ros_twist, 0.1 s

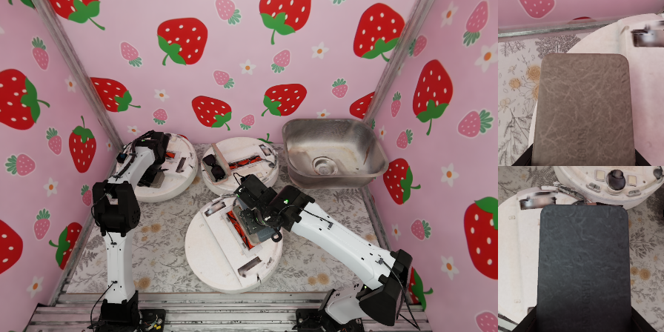R 241 -82 237, 47 13 -87, 44 -89 10, 66. L 492 373 98, 16 56 -81, 98 -18 8, 66. Camera -132 -45 908, 65 -1 -76, -1 -100 1

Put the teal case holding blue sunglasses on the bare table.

right_twist: {linear: {x: 0.024, y: -0.092, z: -0.002}, angular: {x: 0.05, y: 0.03, z: -0.02}}
right_gripper: {position: 0.055}
left_twist: {linear: {x: -0.031, y: -0.019, z: 0.031}, angular: {x: 0.00, y: 0.00, z: 0.00}}
left_gripper: {position: 0.056}
